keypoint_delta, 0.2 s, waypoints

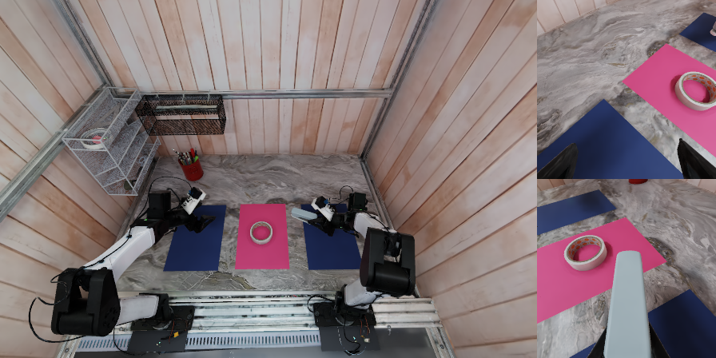R 162 797 452, -78 51 36, 45 5 89, 27. L -255 753 464, 60 57 56, 70 -3 -72, 89. Camera 890, -1 77 64, 100 1 0

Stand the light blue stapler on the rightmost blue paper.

R544499456540504575524500521 L491496493499498516481494512
